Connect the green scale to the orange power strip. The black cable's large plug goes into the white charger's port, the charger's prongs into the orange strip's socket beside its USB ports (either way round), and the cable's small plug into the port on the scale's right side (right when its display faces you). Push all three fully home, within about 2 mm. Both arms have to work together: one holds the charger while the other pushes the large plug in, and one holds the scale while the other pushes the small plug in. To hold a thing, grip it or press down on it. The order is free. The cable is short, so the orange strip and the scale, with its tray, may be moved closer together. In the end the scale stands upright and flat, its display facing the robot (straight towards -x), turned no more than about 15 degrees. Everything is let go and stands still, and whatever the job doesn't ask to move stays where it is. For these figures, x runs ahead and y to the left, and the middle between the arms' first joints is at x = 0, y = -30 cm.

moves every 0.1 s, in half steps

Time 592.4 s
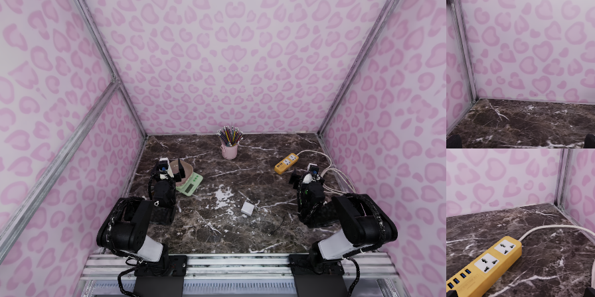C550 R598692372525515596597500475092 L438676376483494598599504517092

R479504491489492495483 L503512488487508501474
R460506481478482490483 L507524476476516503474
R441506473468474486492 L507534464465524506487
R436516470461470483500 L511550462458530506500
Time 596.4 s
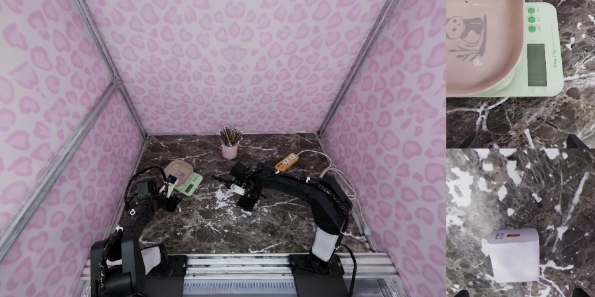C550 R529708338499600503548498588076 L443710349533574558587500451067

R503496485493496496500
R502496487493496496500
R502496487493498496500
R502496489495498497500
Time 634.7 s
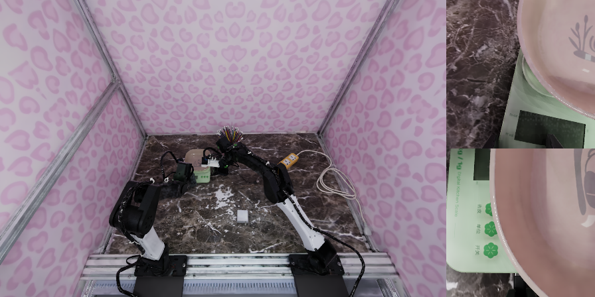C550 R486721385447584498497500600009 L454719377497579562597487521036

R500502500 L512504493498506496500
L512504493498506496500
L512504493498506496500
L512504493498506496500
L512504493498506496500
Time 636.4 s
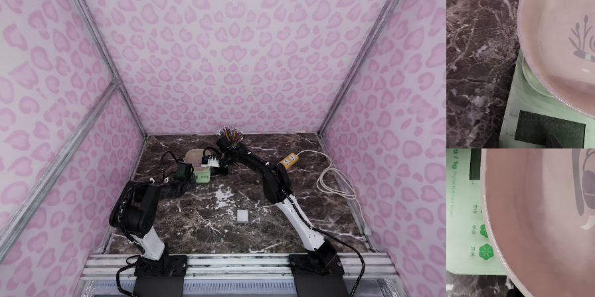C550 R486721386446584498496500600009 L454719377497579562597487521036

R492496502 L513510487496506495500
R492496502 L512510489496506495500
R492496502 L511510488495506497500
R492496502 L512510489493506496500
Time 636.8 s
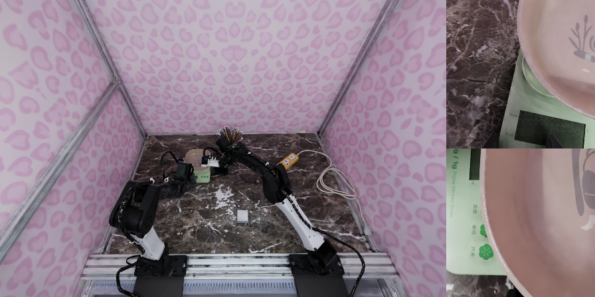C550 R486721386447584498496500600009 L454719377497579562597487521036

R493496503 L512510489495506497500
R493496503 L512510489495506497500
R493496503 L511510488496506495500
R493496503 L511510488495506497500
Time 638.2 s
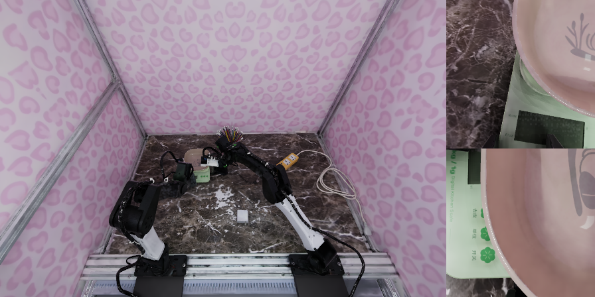C550 R485721387446584499497499600009 L454719377497579562597487522036

R498494489 L513510487495506497500
R497494486497496501492 L513510487495506497500
R494494487 L513510487495506497500
R493492486 L512510489495506497500
R493492486 L512510489495506497500
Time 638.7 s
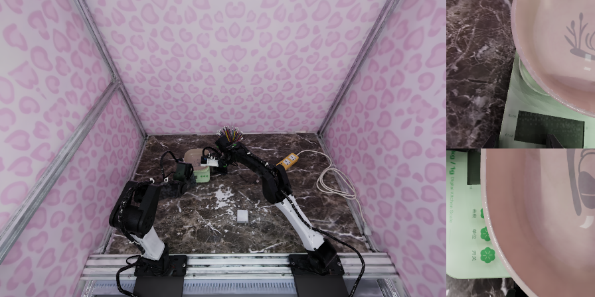C550 R485721387446584499497499600009 L454719377497579562597487522036

R493494486 L512510489495506497500
R493494486 L512510489495506497500
R493494486498496503492 L512510489495506497500
R493494486 L512510489495506497500
R493494486 L512510489495506497500
R493494486 L512510489495506497500
R494494487 L512510489495506497500
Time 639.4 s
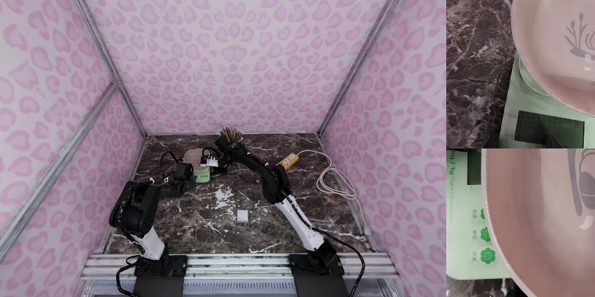C550 R485721387446584500497498600009 L454719377497579562597487522036

R494494487 L512510489495506497500
R494494487 L512510489495506497500
R494494487 L512510489495506497500
R496494488 L512510489495506497500
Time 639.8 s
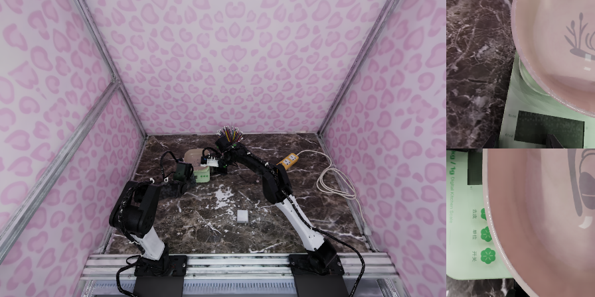C550 R485721387446584500497498600009 L454719377497579562597487522036

R495494489 L512510489495506497500
R495494489 L512510489495506497500
R495494489 L512510489495506497500
R495494489 L512510489495506497500
R495494489 L512510489495506497500
R495494489 L512510489495506497500
R495494489 L512510489495506497500
R496494492 L512510489495506497500
R496494492 L512510489496506495500
R494494494 L512510489496506495500
R494494494 L512510489496506495500
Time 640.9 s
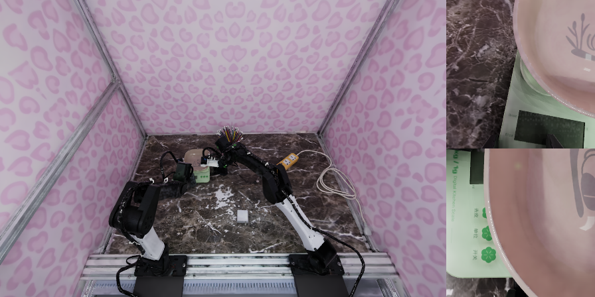C550 R485721386446584498496500600009 L454719377497579562597487521036

R495494497 L514510490496506495500
R494496501 L514510490494506494500
R494496501 L513510492494504494500
R494496501 L514510490494504494500
R496496502 L514510490494504494500
R496496502 L514510490494506494500
R496496502 L514510490494504494500
R494496501 L514510490494504494500
R496496502 L514510490494504494500
R496496502 L513510492494504494500
R496496502 L513510492494504494500
R493496500 L526510491494508491500
R487498498 L540510491494512487500
R478492493501498503492 L548510489494516484500
R469488489501496506492 L555510489493518481500
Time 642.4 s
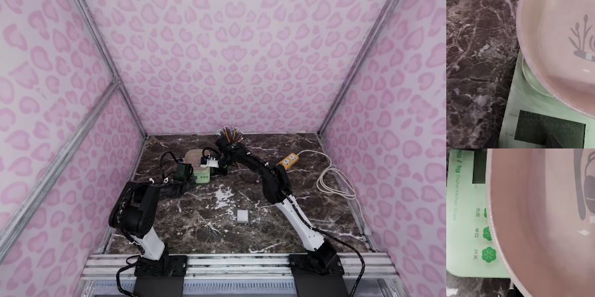C550 R485721385446584497496501600009 L453719376497579562597487521036

R459484485502494508492 L560510489493520481500
R451480484501492513492 L565510488493522478500
R450480488503492514492 L565510488494522479500
R451482491503494514492 L565510488494522479500
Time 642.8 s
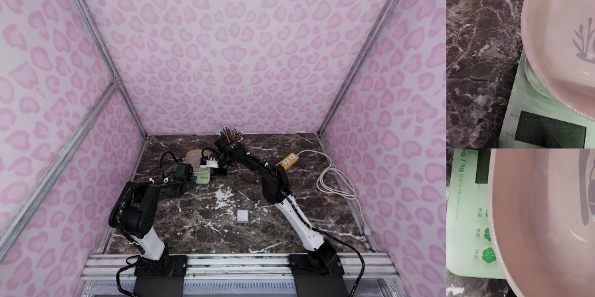C550 R485721384448585496496502600009 L453719376497579562597487521036

R451482491504494515492 L564510487493522478500
R451482491504494515492 L563510489494522479500
R452482492504494515492 L565510488494522479500
R452482492504494515492 L565510488494522479500
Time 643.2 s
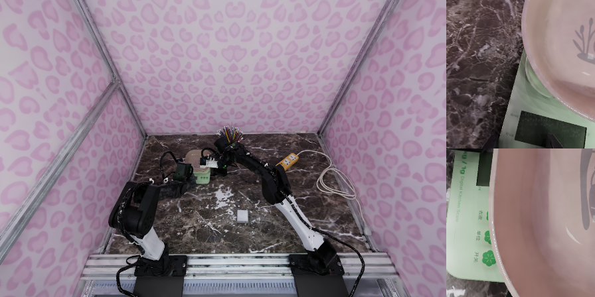C550 R485721384447585496496502600009 L453719376497579562597487521036

R454482493504494515492 L565510488493522478500
R457482493504494515492 L564510490494522479500
R471488500505496511492 L557510490493518481500
R482494505504498508492 L553510489495518482500
R489496509504500505492 L550510490494516484500
R490498508504500505492 L550510490494516484500
R491498511 L542510492496514485500
R492498512505502503492 L534508492496512488500
R492498512 L529508493495510489500
R494500513 L526508493497508491500
R494500513 L521506494497506491500
R494498513 L516504498497504493500
R494498513 L511504498499504494500
R494498513 L514504497499504494500
R494498513 L514504497499504494500
R495498511 L514504497499504494500
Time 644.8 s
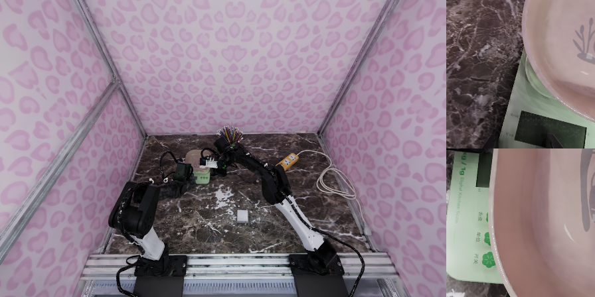C550 R484721384447585496496501600009 L453719376497579561597487521036

R495500511 L514504497499504494500
R495498511 L516504498499504494500
R499498509 L517504497497506493500
R499498509 L517504497497506493500
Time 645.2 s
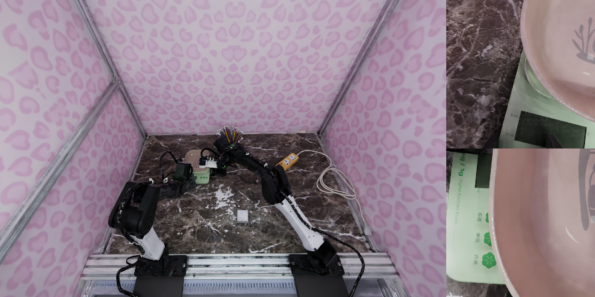C550 R484721384446584497496500600009 L453719376496579561597488522036

R500500507 L518504498497506493500
R501500506 L518504498497506493500
R503500507 L518504498497506493500
R504500505 L519504496497506493500
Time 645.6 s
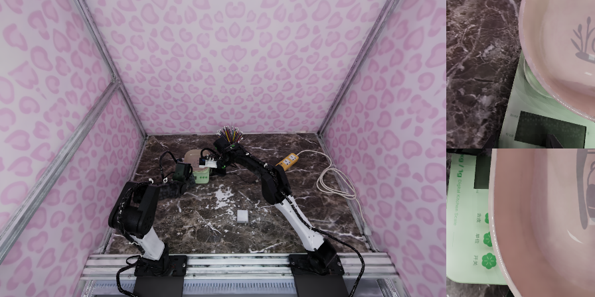C550 R483721384446584498496500600009 L453719376496579561597488522036

R504500505 L521504497497506493500
R504500505 L519504496497506493500
R503500502 L519504496497506493500
R503500502 L521504497497506493500
R503500502 L521504497497506493500
R503500502 L521504497497506493500
R503500502 L521504497499506494500
R503500502 L521504497499508494500
R503500502 L521504497497508493500
R525492502500500500526 L503480499499504497500
R546482499500500500526 L486454500500500500500
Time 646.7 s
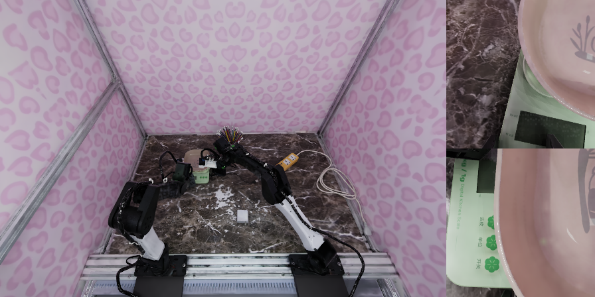C550 R482721384445583497495500600014 L453719376496579561597488522036

R554478502501502498519 L480448501
R593456519506500480500 L496420478507502500500
R630452529509500461500 L511390462518504502500
R653480520506500444500 L535390458527504503500
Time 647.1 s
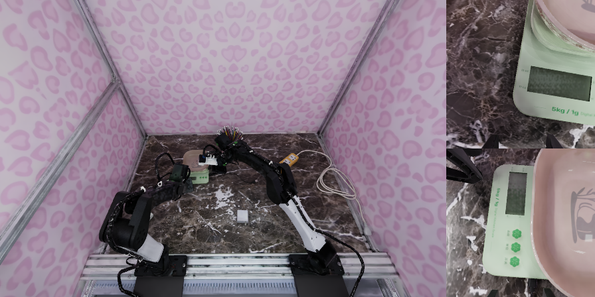C550 R483708381439579496487495599033 L453715364498586551598491518036

R646508518502506446500 L532402495533502501500
R652528510501506441500 L538422508534498499500
R650538506499504440500 L537432510534492499500
R659546500500502435500 L553426504540492498500
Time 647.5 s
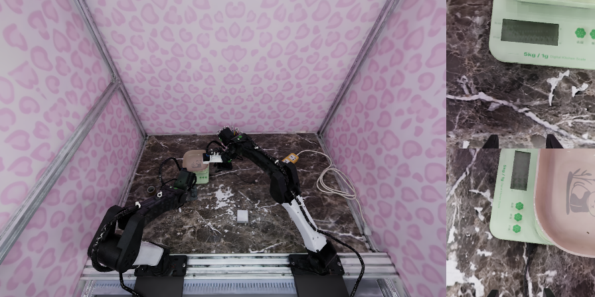C550 R491703381448585498482492598033 L459714354499587550599496510036

R644548504498506441500 L543420526542490494500
R650548502499506440500 L543420526544488491500
R653546501500504438500 L550424522544488491500
R643546502499506444500 L546424525543488490500
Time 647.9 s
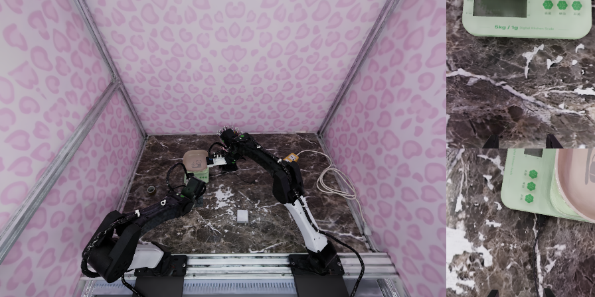C550 R498704379458591499478491597033 L466713347498585552600499506036

R629540509499508451500 L533424541540486486500
R633540507499506447500 L536424536542484484500
R645540503501504441500 L559424520542488484500
R658542497502502436500 L580424503543492483500
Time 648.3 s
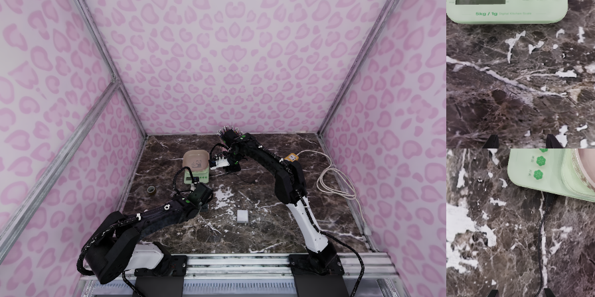C550 R503705378466594501475490596033 L472713342497584554600502503036

R645536498500504442500 L560426518541488482500
R629532504500506450500 L538426537539482478500
R634534505499504447500 L546428533539482478500
R646540497499502440500 L568428514539488478500
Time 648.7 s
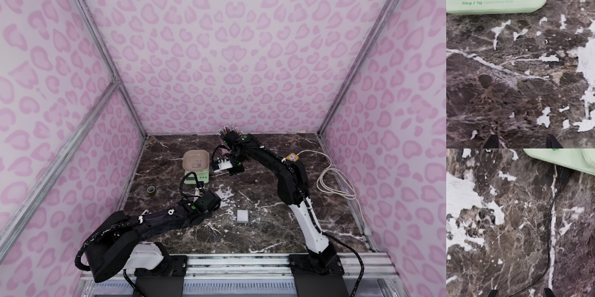C550 R509706377474597503471489595033 L476712337496582557600504502036

R658540494500502435500 L590428498539492478500
R644534497500504442500 L574428515535488476500
R628526503500504450500 L556426535535484473500
R630526503501504448500 L562428529536484471500
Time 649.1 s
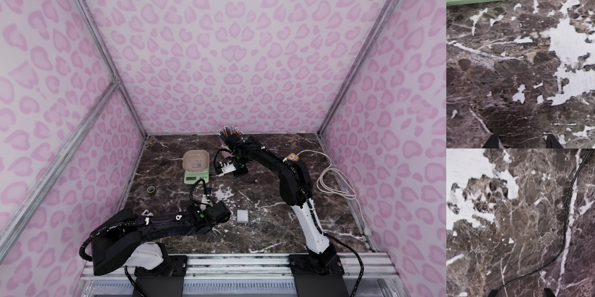C550 R515708376484599506468490594033 L482712332495580560600507499036

R641530498501502441500 L584430510535490473500
R651534493503500435500 L605430493535494473500
R638528498501500441500 L589430507533490469500
R639528497502498439500 L586434504532488466500
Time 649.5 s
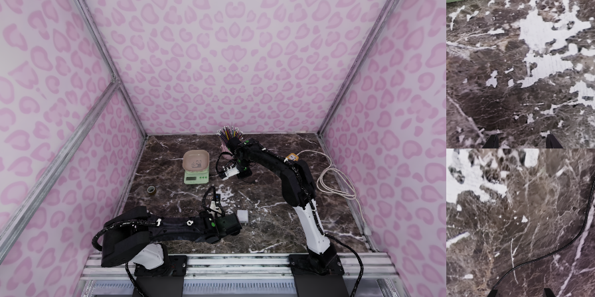C550 R522711375495600508464490593033 L490711326496578563599509495036

R642526496503498437500 L589438497531488468500
R651528490502496432500 L604442485530492469500
R633520495501498441500 L613444479529494467500
R615512500500500450500 L609448477529492467500
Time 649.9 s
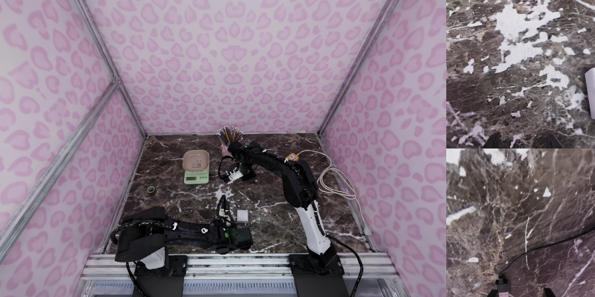C550 R528714374507599512460492592033 L500711318497575566599511492036

R603506501498502456500 L605452476527492467500
R599506496496504459500 L595452484525492466500
R598506493493504460500 L586454490523492465500
R597506492493504460500 L579454493520492466500
